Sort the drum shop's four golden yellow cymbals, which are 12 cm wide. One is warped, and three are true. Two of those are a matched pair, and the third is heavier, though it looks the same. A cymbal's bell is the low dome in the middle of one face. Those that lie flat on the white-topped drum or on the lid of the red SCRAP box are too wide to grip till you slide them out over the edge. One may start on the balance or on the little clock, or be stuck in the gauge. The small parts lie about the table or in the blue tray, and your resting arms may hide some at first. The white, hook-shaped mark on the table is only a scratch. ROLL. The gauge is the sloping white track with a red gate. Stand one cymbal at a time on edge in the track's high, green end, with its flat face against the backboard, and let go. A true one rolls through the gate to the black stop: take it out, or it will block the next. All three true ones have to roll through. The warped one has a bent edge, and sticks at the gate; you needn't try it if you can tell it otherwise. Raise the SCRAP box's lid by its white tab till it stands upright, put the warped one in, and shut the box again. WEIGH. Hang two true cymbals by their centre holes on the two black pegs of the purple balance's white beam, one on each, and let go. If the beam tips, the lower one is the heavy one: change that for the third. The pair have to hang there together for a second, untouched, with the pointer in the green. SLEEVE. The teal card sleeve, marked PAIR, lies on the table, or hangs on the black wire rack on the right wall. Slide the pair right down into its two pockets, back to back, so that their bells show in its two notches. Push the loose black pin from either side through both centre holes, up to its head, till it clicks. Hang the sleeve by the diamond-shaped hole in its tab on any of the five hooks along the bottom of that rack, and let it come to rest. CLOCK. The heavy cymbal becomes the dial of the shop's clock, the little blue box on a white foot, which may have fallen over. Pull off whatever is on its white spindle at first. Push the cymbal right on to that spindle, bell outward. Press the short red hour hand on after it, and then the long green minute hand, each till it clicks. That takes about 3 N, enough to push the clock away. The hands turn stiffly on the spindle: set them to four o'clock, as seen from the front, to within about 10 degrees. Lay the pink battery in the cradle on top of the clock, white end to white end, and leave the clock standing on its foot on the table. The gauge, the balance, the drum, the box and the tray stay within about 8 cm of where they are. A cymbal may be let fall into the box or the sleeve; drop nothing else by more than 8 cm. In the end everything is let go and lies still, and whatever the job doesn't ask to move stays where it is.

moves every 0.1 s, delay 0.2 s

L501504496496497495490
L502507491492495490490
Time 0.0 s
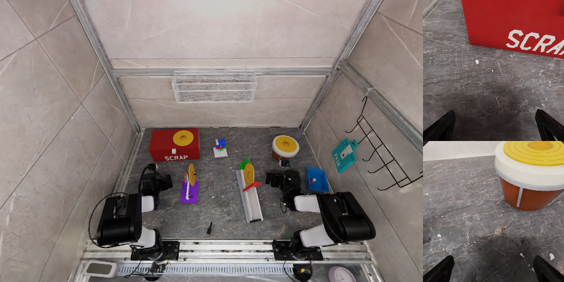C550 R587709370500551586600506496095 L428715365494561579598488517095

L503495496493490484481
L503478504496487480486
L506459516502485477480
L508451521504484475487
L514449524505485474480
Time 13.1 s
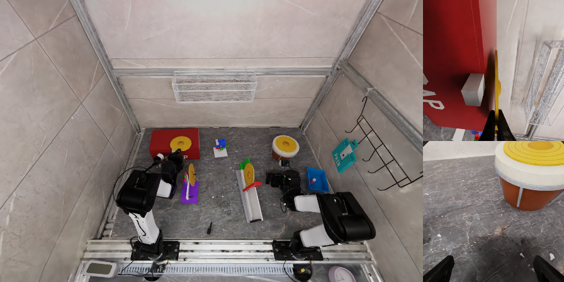C550 R587709370500551586600506496095 L455688394510510599500401510003

L498502501
L499502501
L499502500
L499502500
L499502499
hold
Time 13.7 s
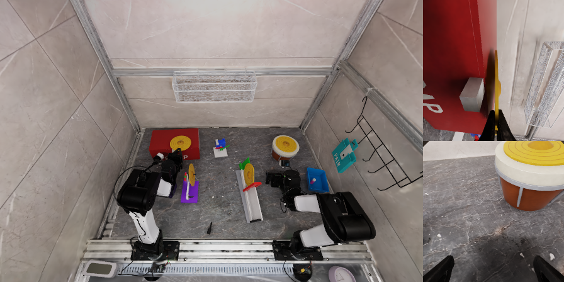C550 R587709370500551586600506496095 L455688395510510599500401510003

L500506499496500501497
L500510498494500501497
L500500498493500501497
L500491496492500501497
L500476497496500501497
L500462498502500500497
L501465500505500500497
L501468501507500499497
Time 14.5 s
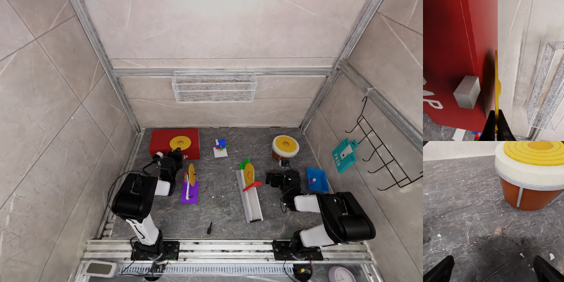C550 R587709370500551586600506496095 L454686394510518598501402517003

L500474501507500499497
L500477501507500499497
L501475501508500499497
L501473501508500499497
L501474501508500499497
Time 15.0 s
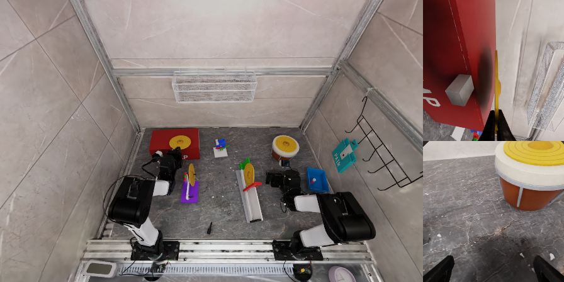C550 R587709370500551586600506496095 L454684394510519598502402518003

L501478502507500499497
L501486502505500500497
L501495501
hold
hold
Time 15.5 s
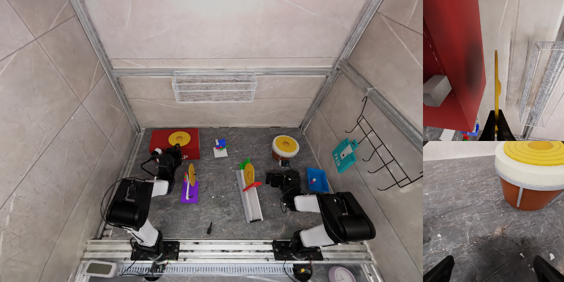C550 R587709370500551586600506496095 L454678395510512599500401512003

hold
L500502500
L500502500
L500502500
L501502499
L500502500
L500502500
L500502500
L500502499
L500502500
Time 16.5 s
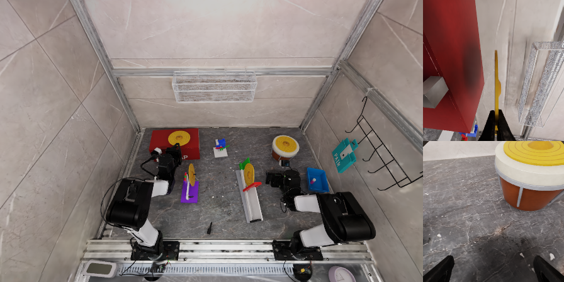C550 R587709370500551586600506496095 L454677395509511599501401511003

L500502500
L501502499
L500502500
L501513498493500505497
L502523497486500510497
L506518496482501516497
L511505497482503520497
L515487496484504523497
L515482495484505525497
L515487491483505526497
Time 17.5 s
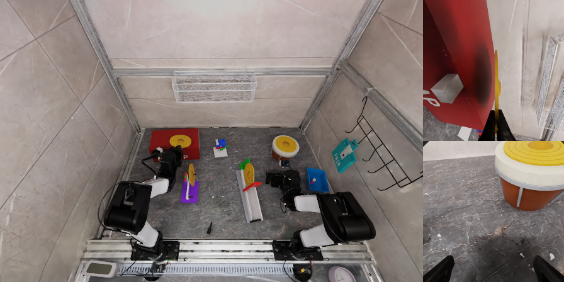C550 R587709370500551586600506496095 L457678395508526596518405525003

L513494487481505527497
L513500482479505527497
L512499478480506527497
L511498474481506527497
L511497470482507526497
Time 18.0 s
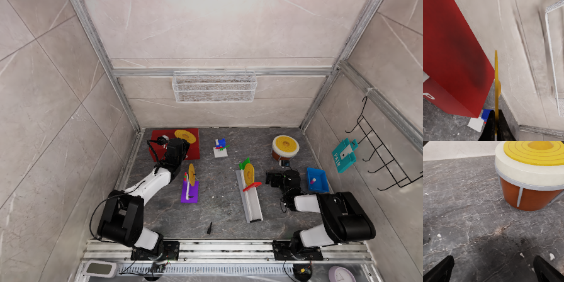C550 R587709370500551586600506496095 L465669394507542591547418534003

L511499466482507526497
L510500462482508526497
L509503456483509525497
L508505452484510524497
L506508448486510522497
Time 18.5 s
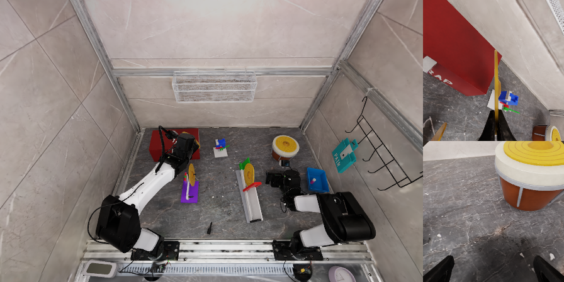C550 R587709370500551586600506496095 L473665385504556583569439538003

L506509448487511520497
L502508456490508516497
L500511457492508514497
L499515456493509513497
L499519453493510513497
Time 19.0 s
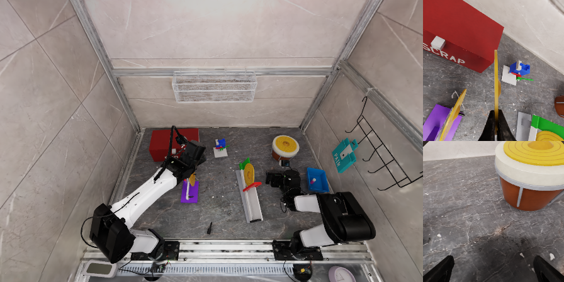C550 R587709370500551586600506496095 L481666367506567574586459530003

L498523451493511512497
L496525452494511511497
L495527452495511510497
L493521466496507508497
L490522468496507508497
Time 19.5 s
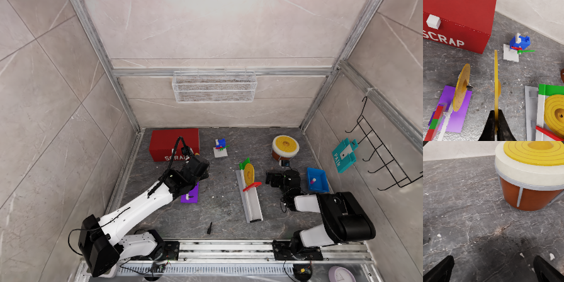C550 R587709370500551586600506496095 L485671350514570570593467515003

L488525467496508507497
L488530459496510508497
L490525464496509506497
L489522469496508506497
L487522474496506505497
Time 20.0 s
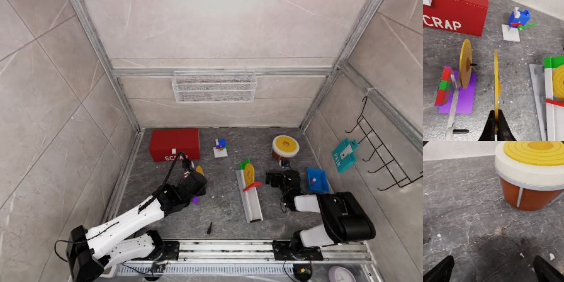C550 R587709370500551586600506496095 L484677337521572566595470502003

L486523474495506505497
L486522476495505505497
L488520479495504506497
L489519482495503506497
L489518484495503506497
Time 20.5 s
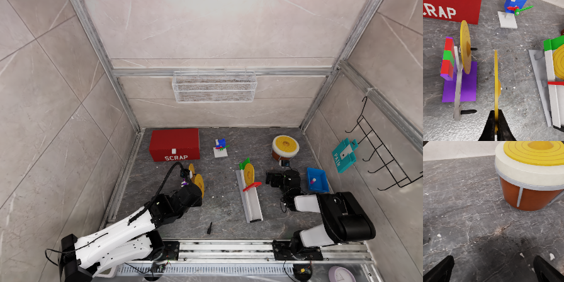C550 R587709370500551586600506496095 L482681330525572565595470496003

L488517485495502505497
L489516487496502505497
L490514486496502505497
L490514486497502504497
L490513487497502504497
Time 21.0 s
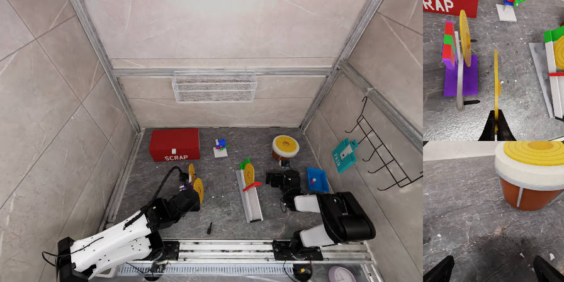C550 R587709370500551586600506496095 L481683326528573563595470493003

L490513490497500504497
L491513493496500505497
L492513494496499505497
L491513494496499505497
L491513495496499506497
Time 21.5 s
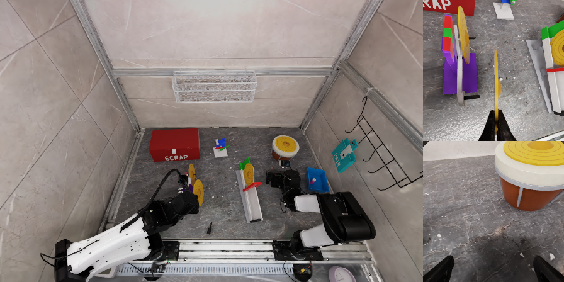C550 R587709370500551586600506496095 L480683324530572562594469490003

L492512495497499505497
L495508497498499503497
L497504498
hold
hold
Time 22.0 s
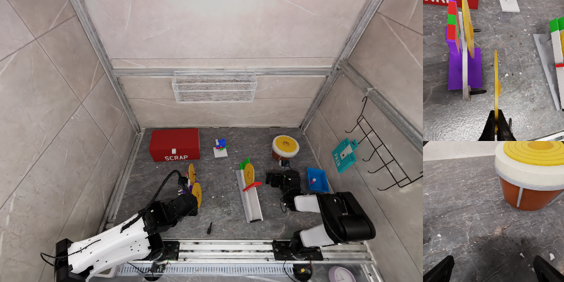C550 R587709370500551586600506496095 L478686323527575560596473491003

hold
L500499502
L500499502
L500498501
hold
hold
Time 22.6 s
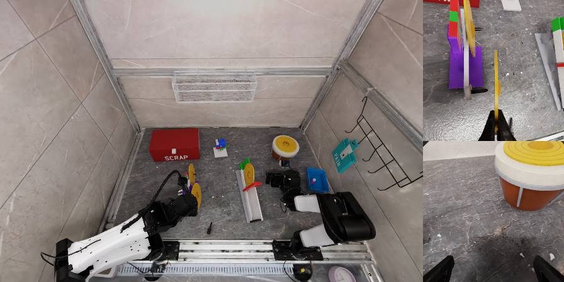C550 R587709370500551586600506496095 L478686322526575560596473492003

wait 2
L499500501
L498500501500498500497
L497501499
L497503498
L498503497500499501497
L497503497
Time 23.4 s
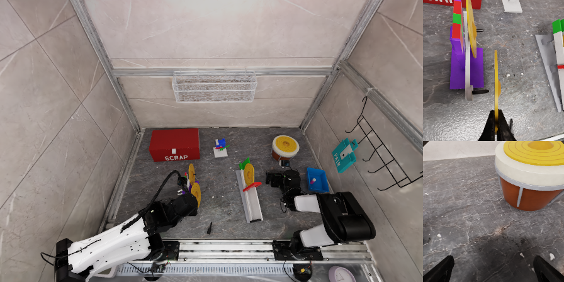C550 R587709370500551586600506496095 L478686323526575561596473493003

L497503498
L496503499
L496503499
L495503499
L494503499500499502497
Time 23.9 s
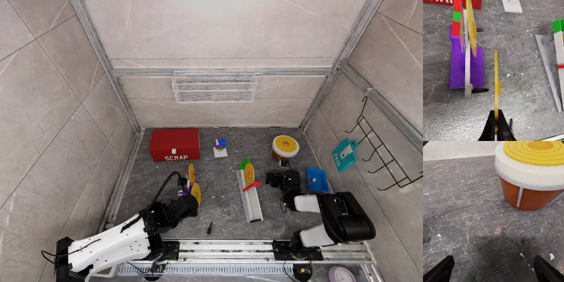C550 R587709370500551586600506496095 L478686322525575561596473493003

L494502499
L494502500500498503497
L493502500500498503497
L492502500499497503497
L492502500499497503497
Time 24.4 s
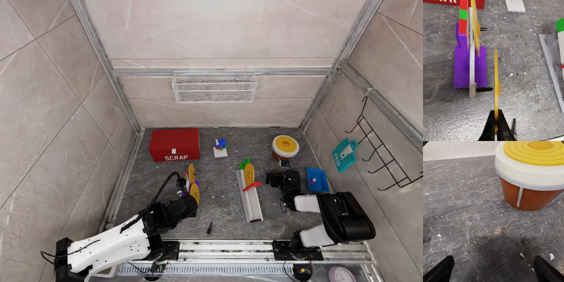C550 R587709370500551586600506496095 L476687322523575562597475494003

L491502500499497503497
L489502499500496504497
L489502499500497504497
L489502499500497504497
L491501500500498504497
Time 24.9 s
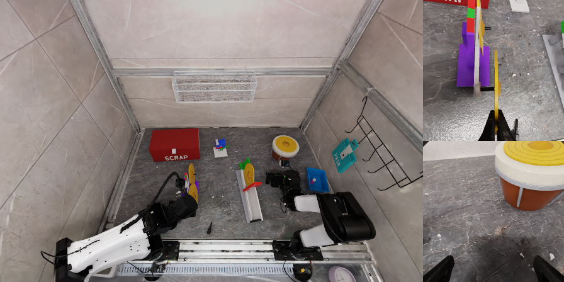C550 R587709370500551586600506496095 L475687322521576562597476496003

L493502500500498503497
L494501500499498503497
L495501500
L496500500
hold
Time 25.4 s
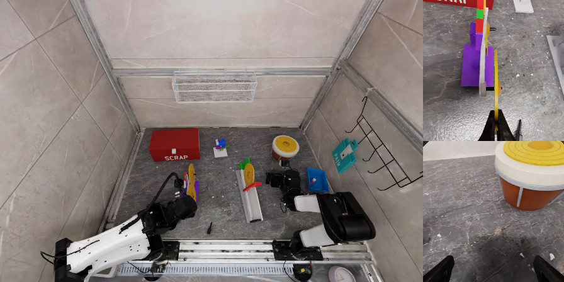C550 R587709370500551586600506496095 L473688322518576562598478498003

hold
L501498500
L502499500
L502499501
L503499501
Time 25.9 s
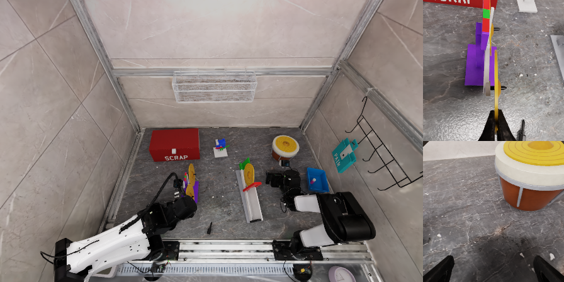C550 R587709370500551586600506496095 L472688322516576562598480499003

L503499501
L502499500
L502499500
L502499500
L502499500
L502499500
L502499500
L502499500
L502499500
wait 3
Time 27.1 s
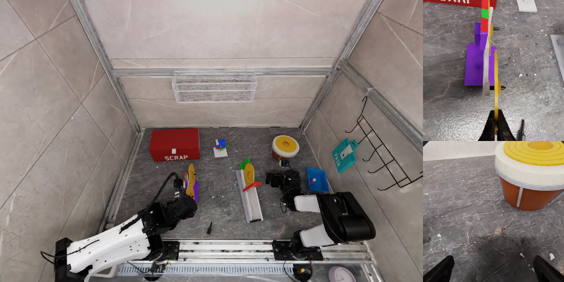C550 R587709370500551586600506496095 L472688322517577562598480499003

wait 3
R501511488491501500490 L500499500501500500521
R502521477483502499490 L500500501501500500521
R502519479484501499494 L499500501501500500516
R502503474483503500486 L497502500
R501488470482504500486 L497503499
R501484477487504500493 L497504499
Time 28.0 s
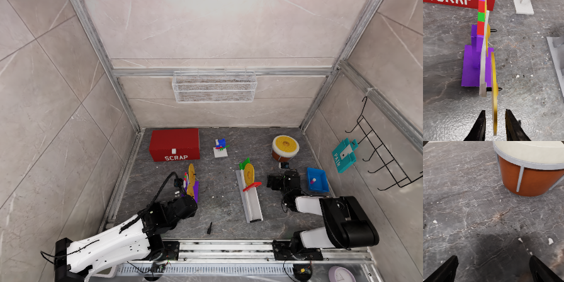C550 R588713364501563578600505495078 L473687322518576563597478499023

R500480477487505500487 L495504498499500503500
R500486473483506499487 L493504497499499503500
R499477471484506500493 L492504496498499504500
R497466474487507500486 L491502495498498504500
R495467473487507500486 L491500493498498503500
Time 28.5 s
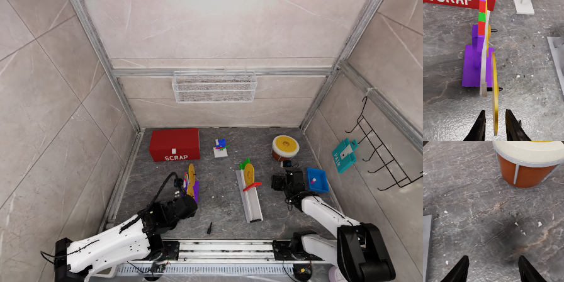C550 R586702358502570572600506492059 L473687322518576563598478499023

R493470472486507500493 L492497492499498502500
R497479475488507499500 L493496493
R494479477489507500486 L493494493
R489477479489506500486 L493493493
R483469482491505501493 L493491492
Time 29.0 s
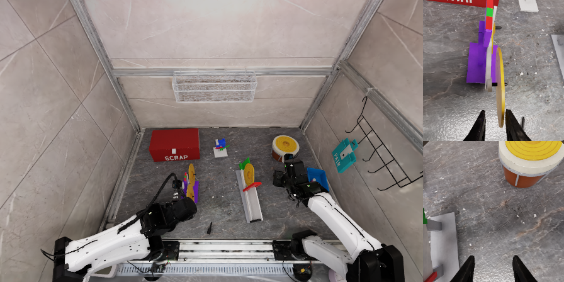C550 R581687352503577564599507488039 L471686320515577562598480500023

R487474486493505501500 L493493493
R484481487492504501500 L495493494
R479486488492502501500 L496492494500500502500
R470483492493499501500 L498489494501501502500
R477484494495500501500 L498492495
